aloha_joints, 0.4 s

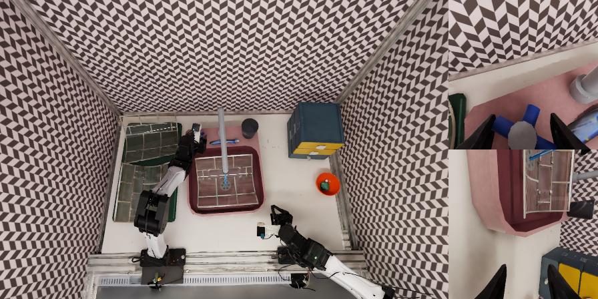R joints 54 26 20 -35 25 -58, 178 -180 127, 74 31 -60, 62 3 78, 42. L joints -17 116 74 13 1 1, 545 144 112, 82 -26 -51, -31 -95 0, 58. Camera 89 27 1150, 35 0 -94, -1 -100 0
[-0.292, 2.033, 1.289, 0.226, 0.022, 0.020, 0.62, 0.940, 0.447, 0.352, -0.604, 0.429, -1.017, 0.45]

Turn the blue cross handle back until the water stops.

[-0.187, 2.067, 1.350, 0.146, 0.395, 0.267, 0.46, 0.940, 0.447, 0.352, -0.604, 0.429, -1.017, 0.45]
